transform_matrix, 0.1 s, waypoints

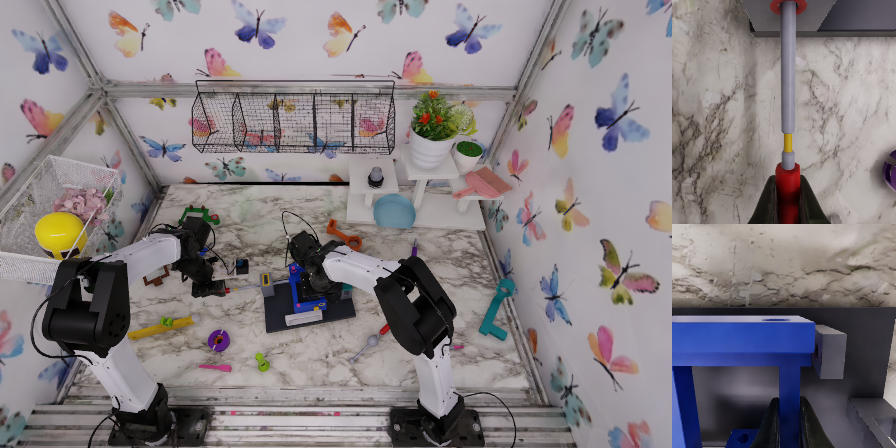R 324 -40 51, 25 6 -97, 20 -98 -1, 12. L 317 234 52, 3 -24 -97, -98 -19 2, 16. Camera -125 -75 881, 63 -1 -77, 0 -100 1
right matrix: 0.947 0.199 0.253 0.324 0.190 -0.980 0.059 -0.040 0.259 -0.008 -0.966 0.051; gripper: 0.012
left matrix: 0.193 -0.981 0.030 0.317 -0.951 -0.194 -0.241 0.234 0.242 0.018 -0.970 0.052; gripper: 0.016

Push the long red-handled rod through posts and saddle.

right matrix: 0.945 0.203 0.256 0.323 0.194 -0.979 0.061 -0.040 0.263 -0.008 -0.965 0.050; gripper: 0.000
left matrix: 0.186 -0.981 0.046 0.321 -0.949 -0.192 -0.249 0.220 0.253 0.002 -0.968 0.052; gripper: 0.013
